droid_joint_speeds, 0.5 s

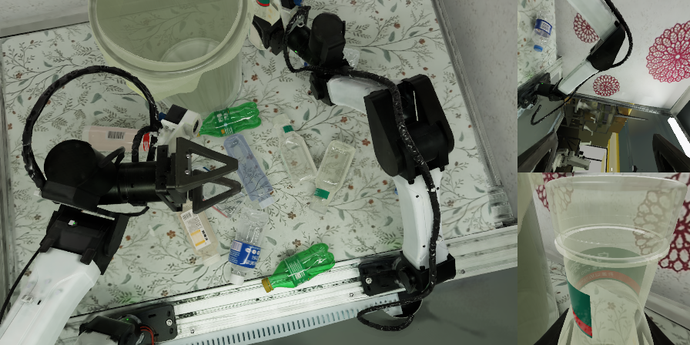R joints 11 145 88 52 -23 -1, 622 -114 110, 82 57 -5, 57 -82 0, 59. L joints -25 79 49 25 72 -96, 230 18 311, -14 -99 -3, 18 -5 98, 87. Camera 149 -9 771, 17 -3 -98, -20 -98 0

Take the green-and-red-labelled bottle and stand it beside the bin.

[0.00, 0.01, 0.01, -0.01, -0.02, -0.01, 0.05, -0.11, 0.02, 0.08, -0.40, -0.07, 0.42, 0.07]
